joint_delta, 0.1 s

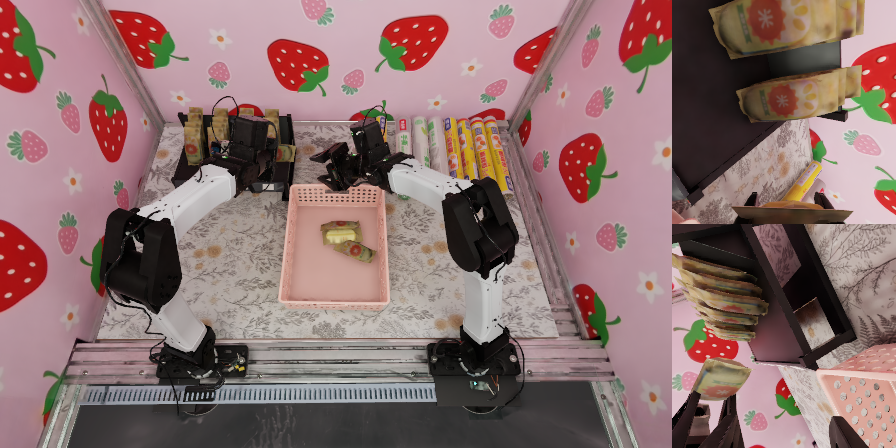R joints 32 116 86 -5 -27 87, 441 45 154, 40 76 -52, -46 -32 -83, 55. L joints -20 98 74 -15 -13 -91, 468 171 186, 79 -6 -62, 60 -20 78, 32. Camera -167 -3 889, 51 1 -86, -1 -100 -1

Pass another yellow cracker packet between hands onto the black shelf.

R473484494473420324498 L520503529448543614498
